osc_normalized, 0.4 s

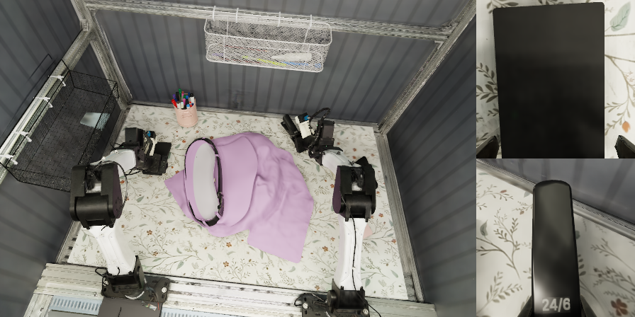R 631 -193 38, 70 45 -56, 53 -85 -1, 30. L 437 362 24, 43 -6 -90, -3 -100 4, 93. Camera -97 4 971, 53 3 -85, 10 -100 3

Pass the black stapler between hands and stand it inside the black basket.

[-0.128, 0.122, 0.308, -0.008, -0.003, 0.151, 0.59, -0.061, -0.158, 0.324, -0.039, -0.080, -0.325, -1.00]
